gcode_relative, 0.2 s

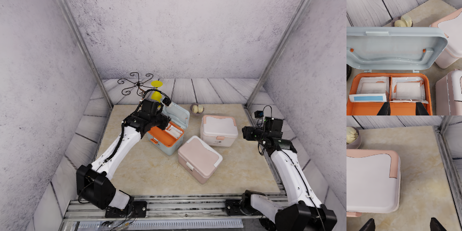R 329 -352 245, 76 -5 -65, -7 -100 0, 62. L 380 96 290, 61 -50 -62, -63 -78 0, 26. Camera -121 75 900, 65 -2 -76, -2 -100 1

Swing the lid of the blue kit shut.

T1 G91 G1 X0.0 Y0.0 Z0.0 A0.0 B0.0 C0.0 S62.0
T2 G91 G1 X13.3 Y-19.9 Z9.3 A-0.3 B-0.4 C-0.3 S20.7
